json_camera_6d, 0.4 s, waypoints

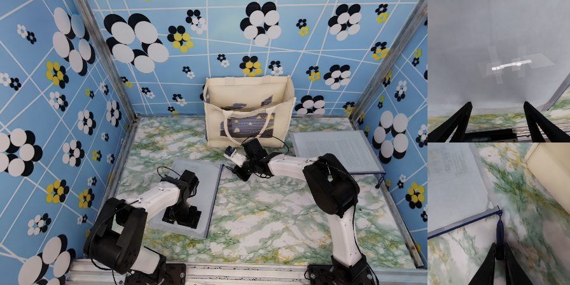R 95 122 1012, -48 23 85, 56 -66 50, 13. L -112 306 873, 4 70 72, 97 14 -19, 83. Camera 893, -4 -61 -79
{"right": {"position": [0.095, 0.122, 1.012], "rotation": [-0.676, -0.713, -0.186, 0.559, -0.661, 0.500], "gripper": 0.013}, "left": {"position": [-0.112, 0.306, 0.873], "rotation": [0.233, -0.704, 0.671, 0.972, 0.143, -0.187], "gripper": 0.083}}

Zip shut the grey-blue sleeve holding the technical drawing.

{"right": {"position": [0.094, 0.117, 1.012], "rotation": [-0.670, -0.717, -0.192, 0.564, -0.660, 0.496], "gripper": 0.028}, "left": {"position": [-0.119, 0.325, 0.880], "rotation": [0.231, -0.677, 0.698, 0.973, 0.154, -0.173], "gripper": 0.083}}
